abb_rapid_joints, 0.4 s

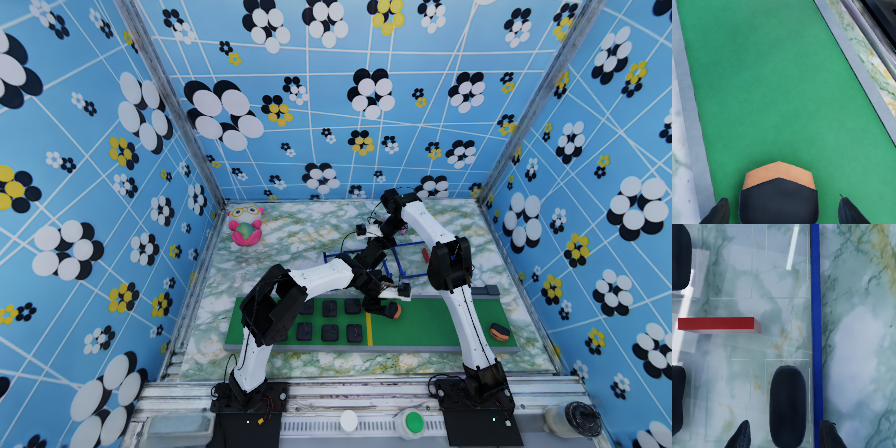R joints 18 150 140 -77 -30 -82, 464 -68 53, -10 49 -87, 98 18 -2, 39. L joints -48 115 80 -30 39 53, 224 -102 81, -26 -65 -71, -94 35 2, 63. Camera -112 64 893, 63 0 -77, -1 -100 -1
T_ROB_R: MoveAbsJ [18.4,149.8,139.8,-76.7,-29.6,-81.7], vmax, fine, tool0;
T_ROB_R: g_MoveTo 38.6;
T_ROB_L: MoveAbsJ [-47.5,114.8,79.8,-29.6,38.7,52.9], vmax, fine, tool0;
T_ROB_L: g_MoveTo 63.0;

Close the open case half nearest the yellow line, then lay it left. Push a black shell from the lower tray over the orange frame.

T_ROB_R: MoveAbsJ [18.4,149.3,134.9,-71.8,-29.4,-81.6], vmax, fine, tool0;
T_ROB_R: g_MoveTo 37.5;
T_ROB_L: MoveAbsJ [-47.5,117.0,78.1,-25.5,38.6,52.9], vmax, fine, tool0;
T_ROB_L: g_MoveTo 62.8;
